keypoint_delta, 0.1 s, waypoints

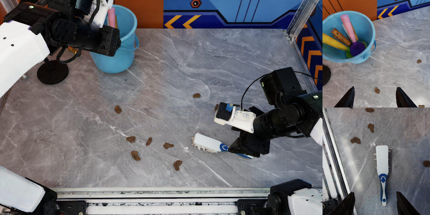R 196 585 283, -43 89 15, 31 -2 95, 59. L -143 445 501, 22 73 65, 94 0 -33, 60. Camera 720, 0 84 55, 100 0 0

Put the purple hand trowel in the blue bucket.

R498496499497499497499498506 L497494494509501490512503498
